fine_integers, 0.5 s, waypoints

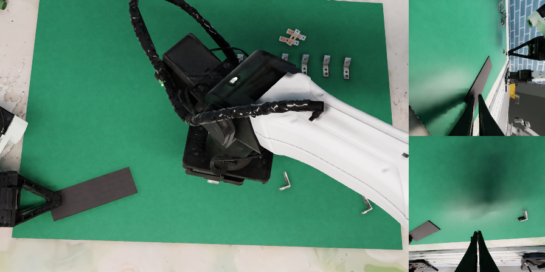R 227 -91 54, -2 2 -100, -21 -98 -2, 1. L 198 132 19, 9 -85 -52, -19 -53 83, 6. Camera 1 -3 854, 32 -8 -94, -4 -100 7
22686,-9069,5430,-31016,3284,356,68,19810,13221,1864,21198,-1515,2035,627

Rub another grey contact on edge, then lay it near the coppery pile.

22972,3681,4083,-30580,-2515,421,0,18499,14266,-261,22162,-918,1374,716
